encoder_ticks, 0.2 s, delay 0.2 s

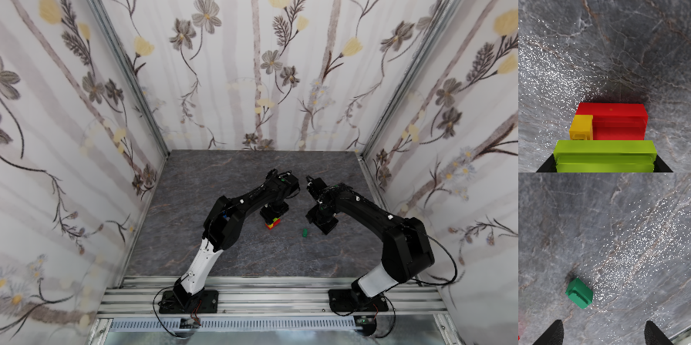R joints 24 91 66 -64 0 74, 251 -188 88, -1 1 -100, -77 -64 0, 59. L joints -46 131 113 -74 2 -87, 305 -10 60, -3 2 -100, 65 -76 -3, 62. Camera -125 67 899, 63 -2 -77, -1 -100 1
2323,3089,2802,1317,2044,2890,59,1529,3536,3339,1203,2071,1054,62

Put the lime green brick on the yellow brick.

2323,3089,2802,1317,2044,2890,60,1528,3535,3336,1214,2071,1052,52
